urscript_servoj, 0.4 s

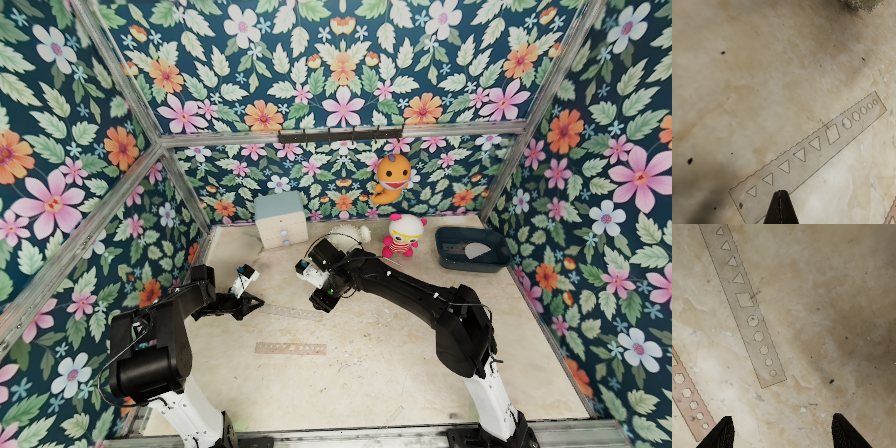R joints 47 125 110 -52 -7 -9, 342 83 100, 17 36 -92, 84 -53 -5, 58. L joints 16 106 60 -33 48 45, 363 282 46, 31 -67 -67, -63 -67 39, 0. Camera -47 37 824, 69 0 -73, -3 -100 -3
servoj([0.8232, 2.1833, 1.9192, -0.9123, -0.1169, -0.1609]) # right
rq_move(93) # right
servoj([0.2760, 1.8563, 1.0546, -0.5820, 0.8350, 0.7883]) # left
rq_move(255) # left

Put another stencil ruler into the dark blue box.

servoj([0.8735, 2.4039, 2.1480, -0.8491, -0.1990, -0.3142]) # right
rq_move(107) # right
